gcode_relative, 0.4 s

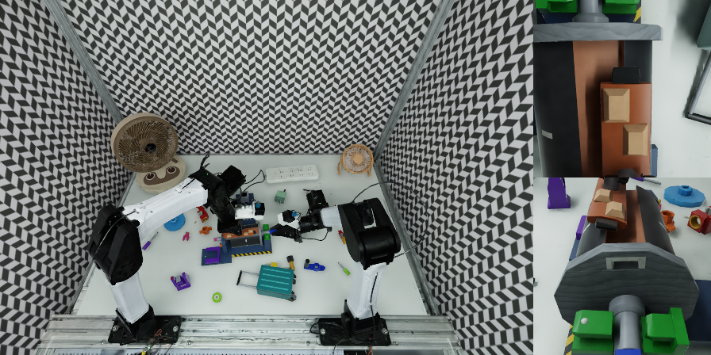R 292 -76 77, -10 95 -29, 99 14 9, 12. L 266 43 135, -10 -29 -95, -98 -11 14, 11. Camera -114 -60 871, 64 1 -77, 1 -100 -1

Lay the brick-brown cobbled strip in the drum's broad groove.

T1 G91 G1 X0.2 Y0.0 Z0.0 A0.0 B0.0 C0.0 S0.0
T2 G91 G1 X1.4 Y-0.6 Z-6.9 A0.0 B0.0 C0.0 S0.0
